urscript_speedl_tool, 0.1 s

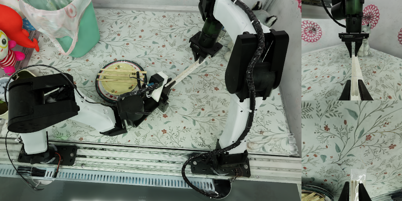R 181 605 458, -7 99 -7, 72 0 -69, 13. L 63 571 335, 69 1 72, 72 0 -69, 13. Camera 717, -1 90 43, 100 1 0

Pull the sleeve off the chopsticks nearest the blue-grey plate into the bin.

speedl(in_tool([-0.115, 0.007, -0.016, 0.01, -0.04, 0.02]), a=5) # right
rq_move(255) # right
speedl(in_tool([0.000, 0.000, 0.000, 0.00, 0.00, 0.00]), a=5) # left
rq_move(255) # left
